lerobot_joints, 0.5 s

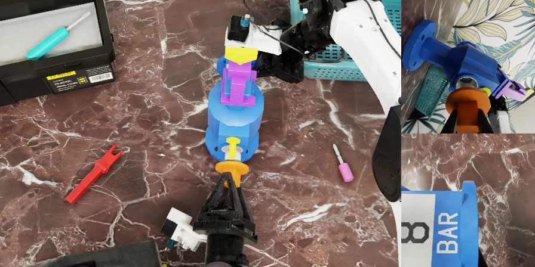R joints 14 135 122 -64 -32 -67, 468 -93 97, 4 56 -83, 100 -10 -2, 9. L joints -76 127 43 88 -69 -115, 253 -39 108, 100 -10 1, 4 48 88, 22. Camera 7 -2 857, 41 1 -91, 0 -100 -1
{"right_j1.pos": 13.8, "right_j2.pos": 135.2, "right_j3.pos": 122.0, "right_j4.pos": -64.3, "right_j5.pos": -31.6, "right_j6.pos": -66.8, "right_grip.pos": 10, "left_j1.pos": -75.5, "left_j2.pos": 127.0, "left_j3.pos": 43.0, "left_j4.pos": 88.2, "left_j5.pos": -69.5, "left_j6.pos": -114.5, "left_grip.pos": 23}

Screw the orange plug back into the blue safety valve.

{"right_j1.pos": 13.5, "right_j2.pos": 135.5, "right_j3.pos": 122.6, "right_j4.pos": -65.0, "right_j5.pos": -31.4, "right_j6.pos": -66.8, "right_grip.pos": 0, "left_j1.pos": -75.4, "left_j2.pos": 127.6, "left_j3.pos": 43.1, "left_j4.pos": 87.8, "left_j5.pos": -69.4, "left_j6.pos": -114.4, "left_grip.pos": 0}
